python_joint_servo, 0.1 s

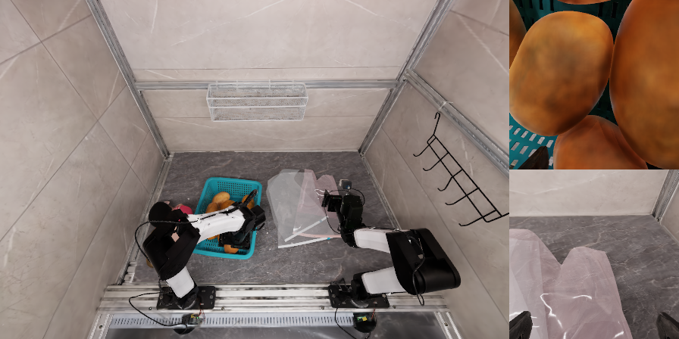R joints 7 82 18 45 14 2, 374 -300 122, 94 -13 -32, -13 -99 4, 92. L joints -48 96 56 -62 -12 -48, 180 155 49, 2 28 -96, -2 -96 -28, 68. Camera -128 60 879, 65 0 -76, -1 -100 -1
right.servo_j([0.126, 1.435, 0.319, 0.783, 0.250, 0.043])
right.gripper.move(0.092)
left.servo_j([-0.835, 1.675, 0.980, -1.080, -0.213, -0.835])
left.gripper.move(0.068)

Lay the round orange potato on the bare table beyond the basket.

left.servo_j([-0.826, 1.670, 0.966, -1.051, -0.207, -0.816])
left.gripper.move(0.060)
